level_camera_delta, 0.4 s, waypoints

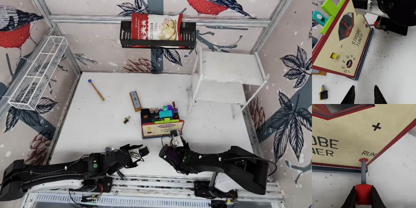R 131 878 333, 14 53 84, 93 -36 6, 21. L -69 796 257, 62 53 58, 39 42 -82, 26. Camera 932, 0 84 54, 100 0 0

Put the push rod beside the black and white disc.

R493499517501500504479 L500500500500500500499
